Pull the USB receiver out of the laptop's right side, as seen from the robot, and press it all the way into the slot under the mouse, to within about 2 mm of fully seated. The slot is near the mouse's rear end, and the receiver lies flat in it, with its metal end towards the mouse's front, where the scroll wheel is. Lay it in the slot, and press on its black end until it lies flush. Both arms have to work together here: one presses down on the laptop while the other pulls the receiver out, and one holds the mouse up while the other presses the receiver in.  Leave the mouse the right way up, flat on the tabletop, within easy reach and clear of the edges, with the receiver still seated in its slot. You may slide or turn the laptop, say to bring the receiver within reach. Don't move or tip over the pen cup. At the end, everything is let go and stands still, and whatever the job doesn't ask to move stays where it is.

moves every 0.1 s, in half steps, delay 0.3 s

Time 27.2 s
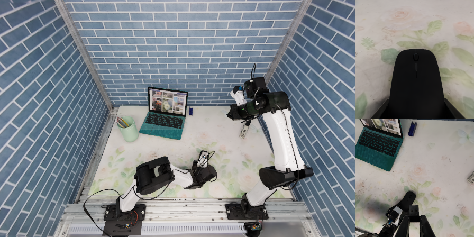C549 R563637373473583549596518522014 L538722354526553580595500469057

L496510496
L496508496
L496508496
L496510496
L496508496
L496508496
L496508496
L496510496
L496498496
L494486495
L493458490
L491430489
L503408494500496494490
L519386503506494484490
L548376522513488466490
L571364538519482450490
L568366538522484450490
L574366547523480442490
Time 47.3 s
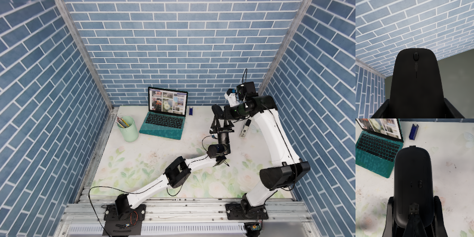C549 R559648382471582550596520522000 L557650388492446584405477477057

R494526497490498499500 L504490493
R494520497492498500500 L502484491
R494520497492498500500 L502484491
R494520497492498500500 L502484491504504498490
R494520497492498500500 L502484491
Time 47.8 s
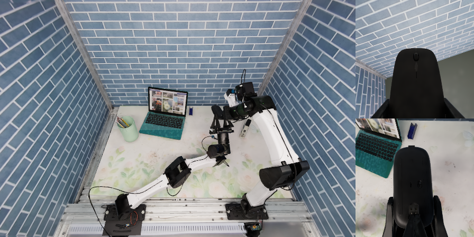C549 R559648383473582550596519521000 L557651388492446584406477477057

R494518497492498500500 L502484491
R494514497493496502500 L502478491
R493510496493496502500 L501476493
R493508496496496502500 L501476493
R493508496496496502500 L501476493
R493508496496496502500 L501476493
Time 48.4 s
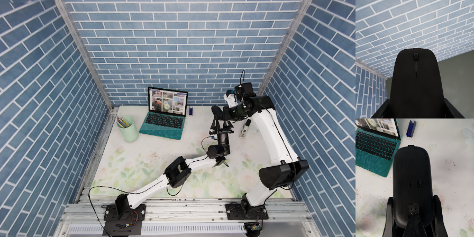C549 R559650383473583548596519520000 L557653388493447584406476477057

R493508496496496502500 L501476493
R493508496496496502500 L501476493
R493508496496496502500 L501478493
R493508496494496503500 L501478493
R493508496494496503500 L500478492
R493508496494496503500 L498478493
R493508496494496503500 L498480493
R491510495494496503500 L498482493
R491514495493496502500 L498486493
R493514496493496502500 L498488493
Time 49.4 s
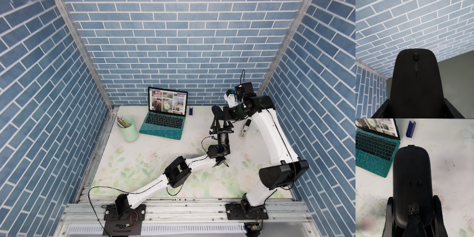C549 R560649383474583549596519520000 L557652388493447585406476477057

R493516496493496502500 L498490493
R493516496490496502500 L498490493
R493518496490496502500 L500490494
R493518496490496502500 L500490494
R493520496490496502500 L500494494
R493520496490496502500 L500494494
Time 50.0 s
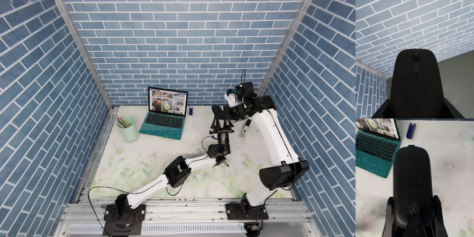C549 R560649383473583550596519520000 L557651388493447585406476477057

R493520496492496500500 L500494494
R493520496492496500500 L500494494
R493520496492496500500 L500494494
R494522497492496500500 L501494496
R494522497490498502500 L503496497
R496522499492498500500 L503496497
R496522499492498500500 L503496497
